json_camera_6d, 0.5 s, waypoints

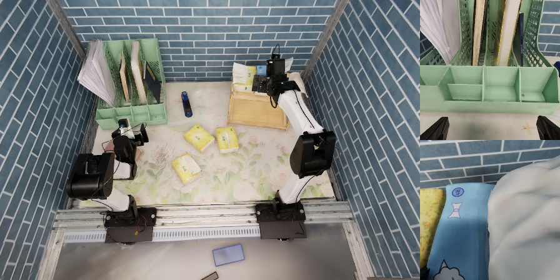R 250 -247 971, 9 -34 93, 99 10 -6, 92. L -350 -55 1006, -14 -73 66, 99 -12 7, 93. Camera 966, 2 -50 -86
{"right": {"position": [0.250, -0.247, 0.971], "rotation": [0.074, -0.934, -0.351, 0.993, 0.103, -0.062], "gripper": 0.092}, "left": {"position": [-0.350, -0.055, 1.006], "rotation": [-0.029, -0.668, -0.744, 0.989, -0.125, 0.073], "gripper": 0.093}}

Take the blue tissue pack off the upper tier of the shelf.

{"right": {"position": [0.250, -0.242, 0.971], "rotation": [0.083, -0.920, -0.383, 0.993, 0.110, -0.050], "gripper": 0.092}, "left": {"position": [-0.350, -0.055, 1.006], "rotation": [-0.029, -0.668, -0.744, 0.989, -0.125, 0.073], "gripper": 0.093}}
